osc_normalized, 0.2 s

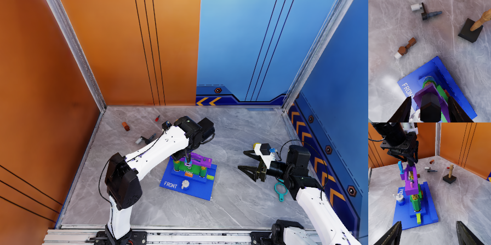R 248 -181 204, 46 85 -24, 88 -47 -1, 68. L 304 91 192, 38 32 -87, 66 -75 1, 50. Camera -135 49 872, 66 1 -75, 1 -100 -1

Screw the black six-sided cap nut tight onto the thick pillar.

[0.000, 0.000, 0.000, 0.000, 0.000, 0.000, -0.48, 0.000, 0.000, 0.000, 0.000, 0.000, 0.000, 0.78]
